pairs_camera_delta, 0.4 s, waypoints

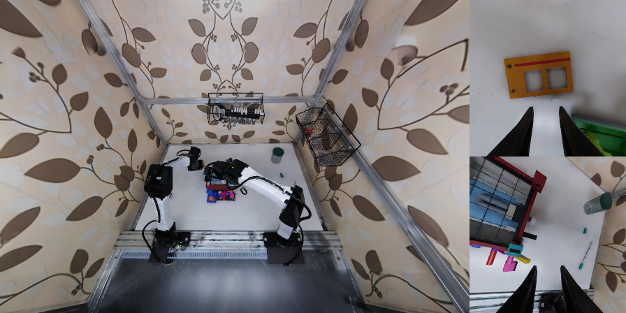R 33 126 763, 23 17 96, 89 -44 -13, 34. L -280 84 1051, -6 29 95, 98 -17 12, 37. Camera 896, -2 -64 -77

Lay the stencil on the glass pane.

R: position x=+88 y=+37 z=-29 rotation rx=-21.6 ry=-20.5 rz=-6.2 grip=-1 | L: position x=-6 y=-25 z=+7 rotation rx=+6.2 ry=-5.3 rz=-3.8 grip=-1
